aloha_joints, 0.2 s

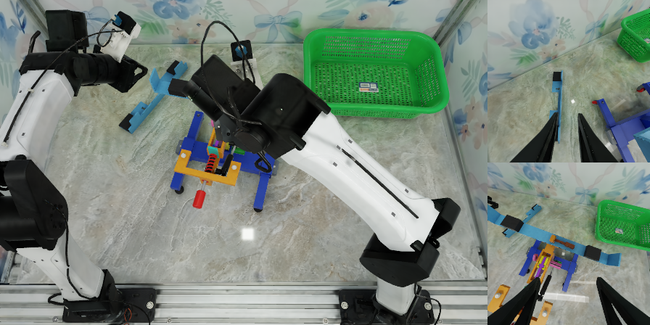R joints 54 114 134 -85 31 38, 324 -7 315, 62 -1 -78, 12 -99 10, 81. L joints 3 110 97 -39 25 27, 508 255 208, 58 -40 -71, -56 -83 1, 30. Camera -2 0 844, 39 1 -92, 0 -100 -1
[0.044, 1.915, 1.695, -0.672, 0.439, 0.474, 0.32, 0.951, 1.982, 2.336, -1.478, 0.543, 0.665, 0.88]

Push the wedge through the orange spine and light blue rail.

[0.047, 1.985, 1.605, -0.497, 0.413, 0.466, 0.33, 0.981, 1.990, 2.313, -1.426, 0.684, 0.801, 0.88]
